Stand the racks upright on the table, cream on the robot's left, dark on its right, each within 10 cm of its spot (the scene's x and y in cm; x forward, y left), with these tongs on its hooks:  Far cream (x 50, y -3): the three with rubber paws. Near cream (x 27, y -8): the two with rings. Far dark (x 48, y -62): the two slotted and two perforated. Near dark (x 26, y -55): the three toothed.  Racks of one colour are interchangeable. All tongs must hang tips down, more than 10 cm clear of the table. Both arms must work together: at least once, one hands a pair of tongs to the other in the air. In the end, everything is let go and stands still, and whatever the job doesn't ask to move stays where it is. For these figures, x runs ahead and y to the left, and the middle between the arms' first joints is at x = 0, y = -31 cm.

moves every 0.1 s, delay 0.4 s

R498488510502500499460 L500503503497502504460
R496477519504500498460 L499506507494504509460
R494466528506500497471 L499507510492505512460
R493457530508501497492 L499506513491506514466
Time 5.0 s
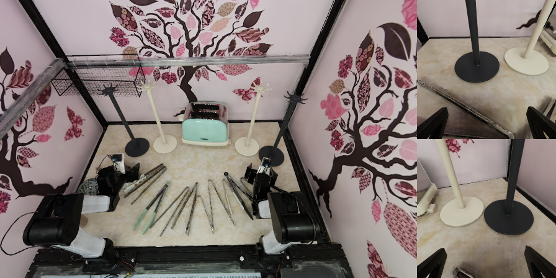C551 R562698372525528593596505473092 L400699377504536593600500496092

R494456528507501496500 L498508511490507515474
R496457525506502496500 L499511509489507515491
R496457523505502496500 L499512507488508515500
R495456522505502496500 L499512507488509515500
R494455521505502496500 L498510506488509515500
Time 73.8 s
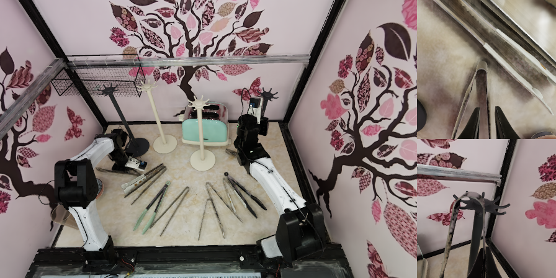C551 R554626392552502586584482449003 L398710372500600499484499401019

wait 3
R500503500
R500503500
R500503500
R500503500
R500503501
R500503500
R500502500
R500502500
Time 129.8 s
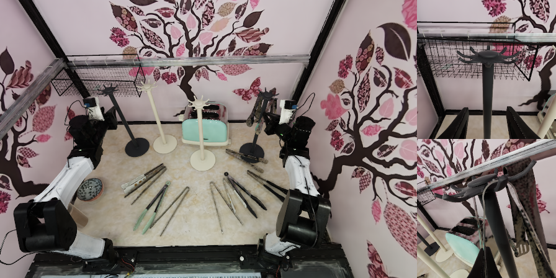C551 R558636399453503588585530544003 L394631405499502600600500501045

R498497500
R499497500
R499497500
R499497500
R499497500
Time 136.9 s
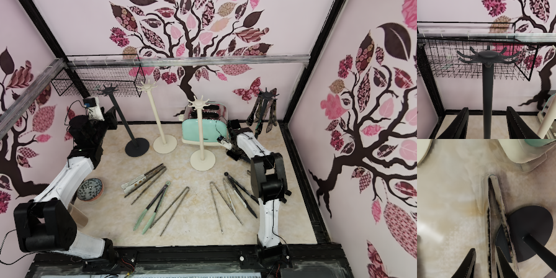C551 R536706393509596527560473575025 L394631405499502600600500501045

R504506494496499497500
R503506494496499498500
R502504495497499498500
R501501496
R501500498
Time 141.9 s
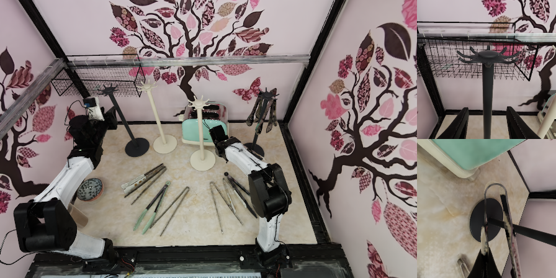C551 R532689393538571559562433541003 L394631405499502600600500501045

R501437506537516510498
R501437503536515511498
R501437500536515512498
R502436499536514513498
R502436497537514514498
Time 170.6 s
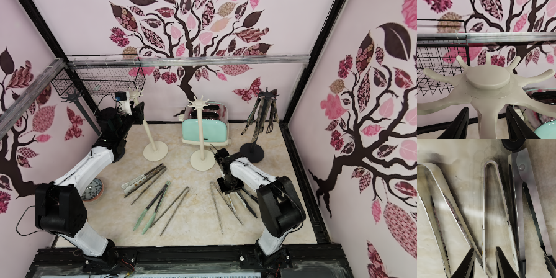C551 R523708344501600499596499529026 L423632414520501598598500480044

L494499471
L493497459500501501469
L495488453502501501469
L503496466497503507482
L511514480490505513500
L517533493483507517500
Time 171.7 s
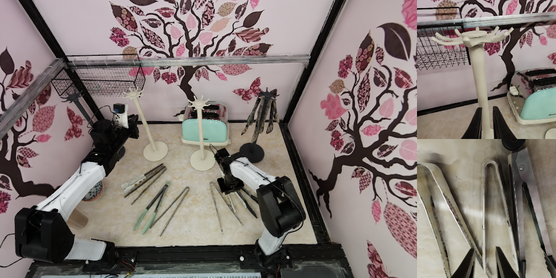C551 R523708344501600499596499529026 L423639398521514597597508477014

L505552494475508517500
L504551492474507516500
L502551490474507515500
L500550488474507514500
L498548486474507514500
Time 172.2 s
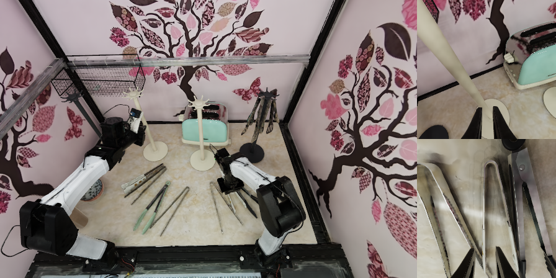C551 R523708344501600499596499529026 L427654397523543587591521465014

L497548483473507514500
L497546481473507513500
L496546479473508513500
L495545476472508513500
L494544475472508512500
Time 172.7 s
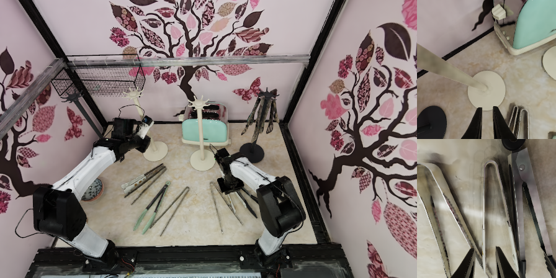C551 R523708344501600499596499529026 L428672394519571568584523452014

L494542473472508511500
L494540470471508511500
L494537469472509510500
L494533470473508509500
L495526473478507507500
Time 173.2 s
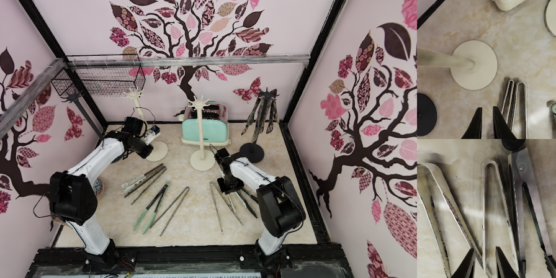C551 R523708344501600499596499529026 L427688388512590541577518438014

L496521478482505506500
L497518482486504504500
L498516486489504503500
L498516488490503503500
L498515489491502502500
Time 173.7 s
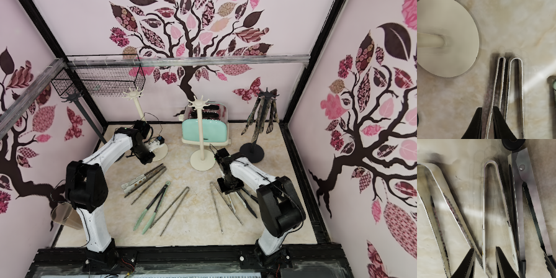C551 R523708344501600499596499529026 L425699381505599516570508429014

L498516489491502502500
L498515489491502502500
L498516488491502502500
L498515489491502502500
L498512489492501502500
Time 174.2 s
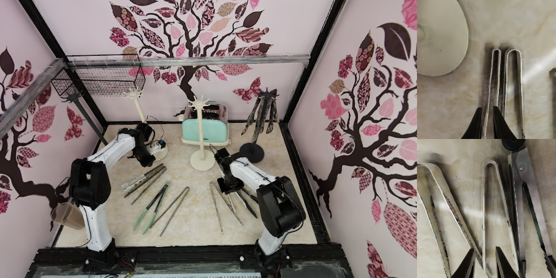C551 R523708344501600499596499529026 L424704378502600507568504426014

L499510489493501502500
L499509489493501502500
L499508490493501501500
L499508490493501501500
L499507491494501501500
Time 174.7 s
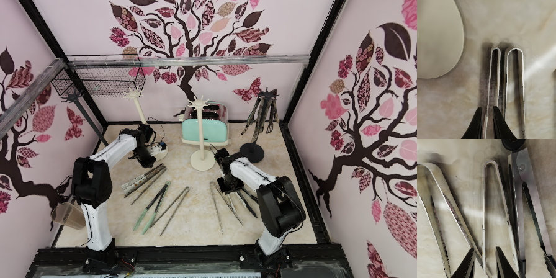C551 R523708344501600499596499529026 L424706378501600505567503426014

L499503494496500501500
L500500498
hold
L501498502
L501499502
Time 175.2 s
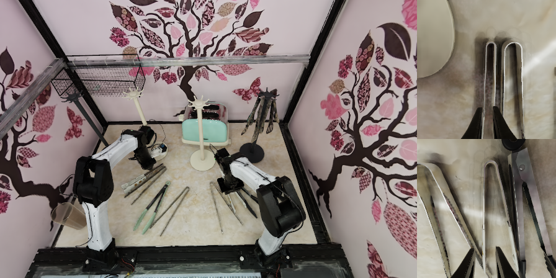C551 R523708344501600499596499529026 L424709376500600500566500425014

hold
hold
hold
L498502502501501500500
L497505503
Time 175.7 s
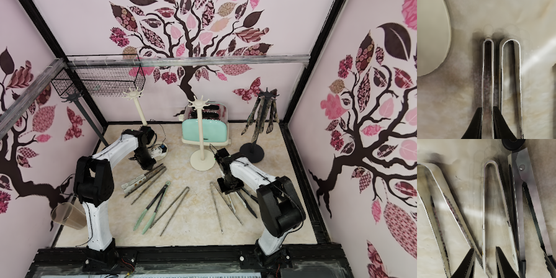C551 R523708344501600499596499529026 L424708375500600498566499425014

L496507503501502500500
L496510503
L495512503500503500500
L494511501
L494509500
L494507499
L495505499
L495505498
L495505498
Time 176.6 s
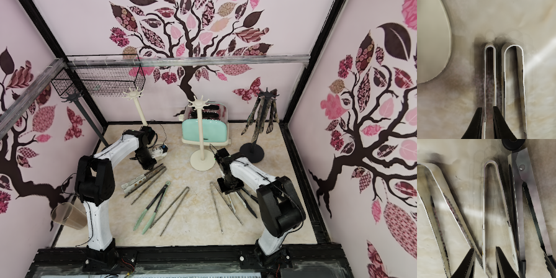C551 R523708344501600499596499529026 L424710377500600499564500423014

L495505498
L497503499
hold
hold
hold
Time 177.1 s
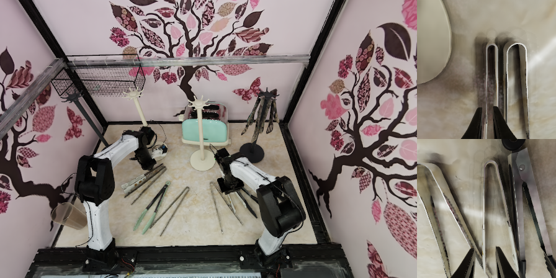C551 R523708344501600499596499529026 L423711377500600499563499423014

hold
L500512499
L500522499
L500525499
L501522502
L502513505
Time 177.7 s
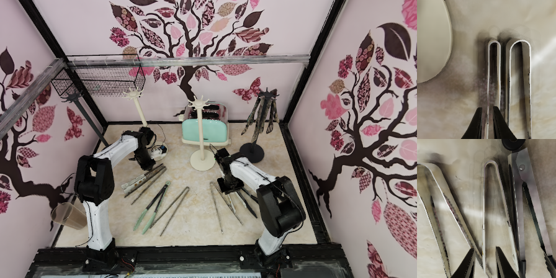C551 R523708344501600499596499529026 L423712377500600499563500423014

L502508506
L502505504
L502504504
L502504504
L502504504
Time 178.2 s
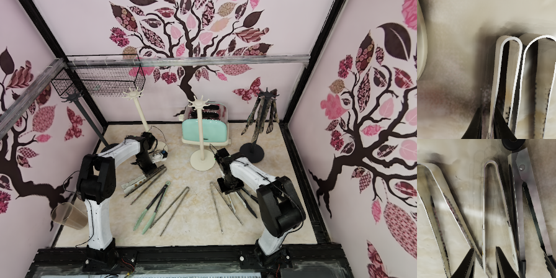C551 R523708344501600499596499529026 L422719375499600497563498423014

L502504504
L502504504
L502504504502500499487
L502504504502500499487
L503505502
L503504501
L502504501
L503504501
L503504501
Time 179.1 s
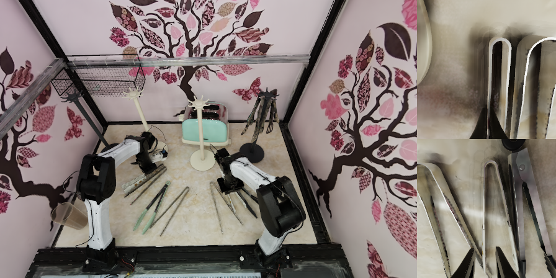C551 R523708344501600499596499529026 L422719376499600498563499423003

L503504501
L502487502
L503470502
L503453505504499498498
L504439509508498497498
L505436512514495494498
L506435514520492492498
L506436517525490489498
L506440519527489488498
L507443521527489487498
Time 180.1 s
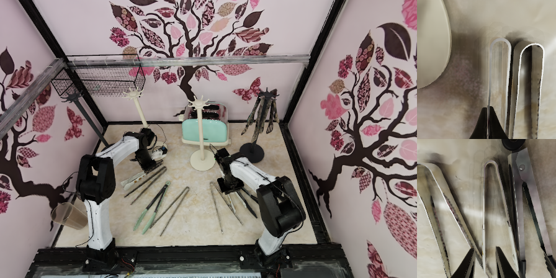C551 R523708344501600499596499529026 L422713378499600500563501423003

L508443524528489486498
L508440525529490485498
L508437524530490485498
L507433523531491484498
L507430522532492484498
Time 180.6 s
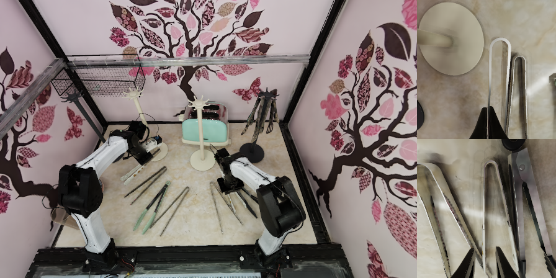C551 R523708344501600499596499529026 L423696382508597525571512430003

L506427521532492483498
L506425520532493483498
L506423517533493482498
L505422515533494482498
L505419511534495481498
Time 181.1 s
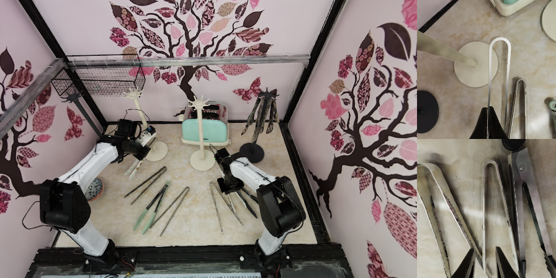C551 R523708344501600499596499529026 L425681386516584552579520443003

L504415510534496481498
L502414507535496480498
L502427506528497485498
L500427504528497484498
L497426502529496484498
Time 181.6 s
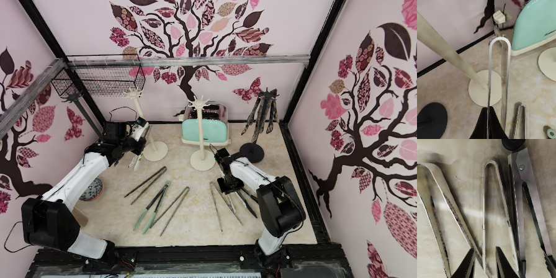C551 R523708344501600499596499529026 L425665390523563574587521455003

L492422500531495481498
L485418499533493480498
L488427499528495484498
L485428498528494484498
L490438501523496487498
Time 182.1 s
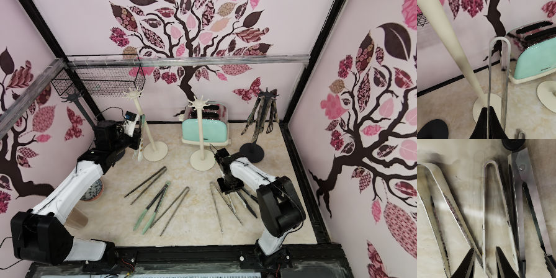C551 R523708344501600499596499529026 L425652391527542587592517464003

L492445503520496489498
L495451504518497492498
L497456505516498493498
L496460506514498494498
L496462507513498494498
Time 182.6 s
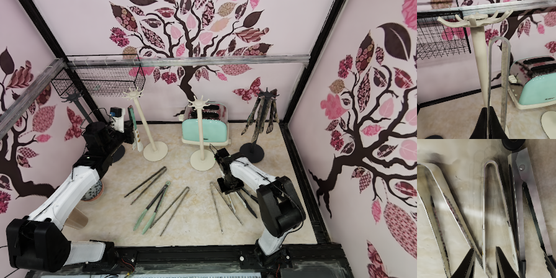C551 R523708344501600499596499529026 L419639393524518596596508475003

L495460506513498495498
L496457503514498495498
L497455500514498496498
L497455498514498496498
L498456498513499497498
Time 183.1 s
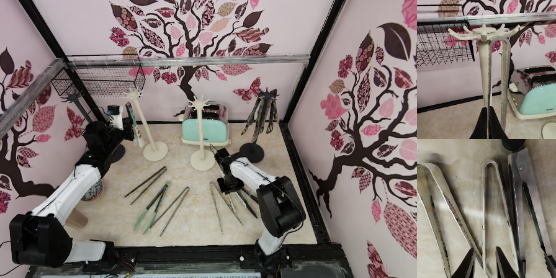C551 R523708344501600499596499529026 L419637396523513596597504476003

L498457498513499497498
L498458498512499497498
L498463497511499497498
L498474497508499498498
L498485496505499499498
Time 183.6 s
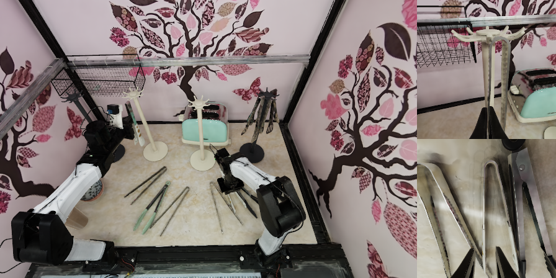C551 R523708344501600499596499529026 L418636397522511597597503477003

L499492496
L499494497
L500498498
hold
L500503500
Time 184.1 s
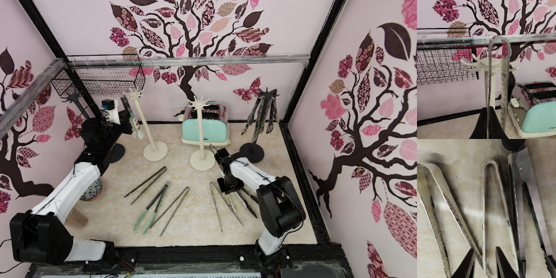C551 R523708344501600499596499529026 L418628397521501598598503479003

L501503500
L501503500
L500503500
L500503500
L501503500
L501503500
L500503500
L501503500
L501503500
L500503500
L500503500
L501506502
L501509504
L501512505499499500498
L501515507499498500498
L502516512
L502516518
L504517522
L505516522
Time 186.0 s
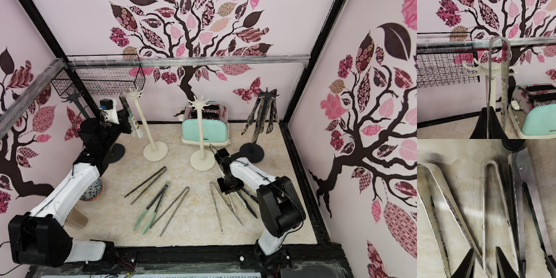C551 R523708344501600499596499529026 L418626397520499598598503480003

L506510521
L506503521
L505503518503507500498
L503507514502513500498
L503509510501519500498
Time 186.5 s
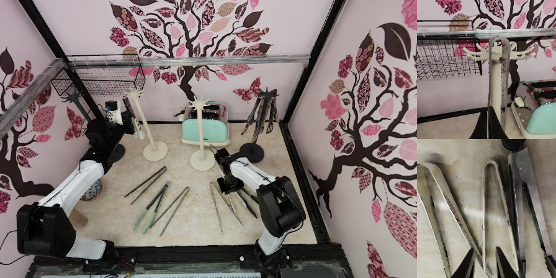C551 R523708344501600499596499529026 L417633402518502598598503482003

L501508509500522500498
L504506508500525500498
L508501506501527500498
L510499504502527500498
L509499503502527500498
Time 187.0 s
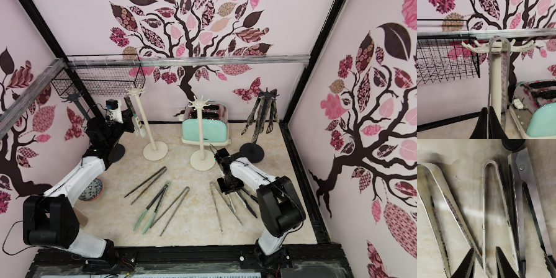C551 R523708344501600499596499529026 L416635406527501596596503473003

L509503504501526499498
L509506504501525499498
L509508503500521499498
L508507501500515499498
L506505500500510500498
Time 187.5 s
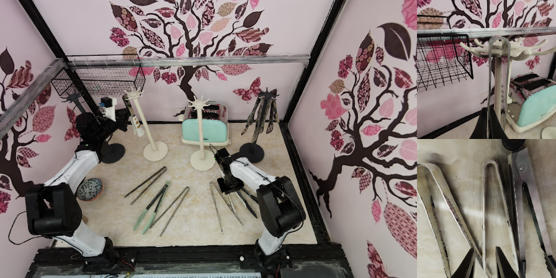C551 R523708344501600499596499529026 L415636408549501587587502451003

L504502501500506500498
L503502502500504500498
L502503503500503500498
L502504503
L501504503
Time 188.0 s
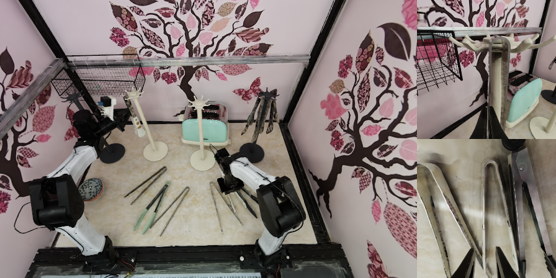C551 R523708344501600499596499529026 L417637409566500575575502434003

L500504503
L500504502
L500504502
L500503501
L500503501
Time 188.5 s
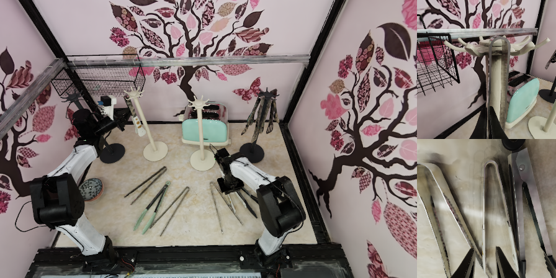C551 R523708344501600499596499529026 L417636409568499574573503432003

L500503501
L499502501
L500502501
L500502501
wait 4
L494500497
L489498493
L483496490
L479493488
L485489484501496500498
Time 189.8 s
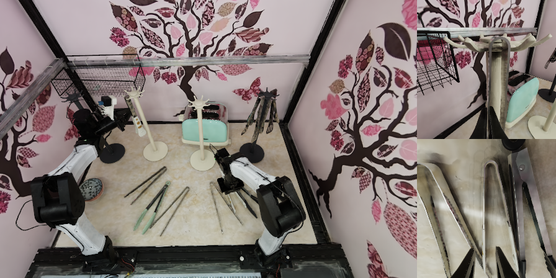C551 R523708344501600499596499529026 L417637409568500573573502432003

L493485480502493500498
L503480477503488500498
L508473477504483501498
L510471479505479501498
L510474481504477501498
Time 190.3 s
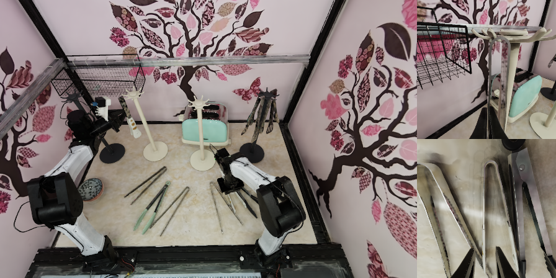C551 R523708344501600499596499529026 L411639408566502575575500434003

L504482488503479501498
L499488494502480501498
L496493498502484501498
L494496497502488501498
L493494495503493501498
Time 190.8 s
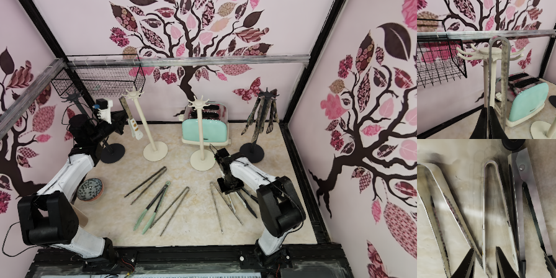C551 R523708344501600499596499529026 L416632401551501586586501449003

L495490493504496501498
L497488492504497501498
L499488491504498501498
L499488492504499501498
L500491494504500501498
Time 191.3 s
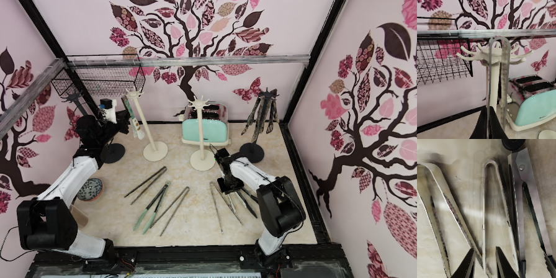C551 R523708344501600499596499529026 L416633402539503592592500461003

L501495498
hold
hold
hold
hold
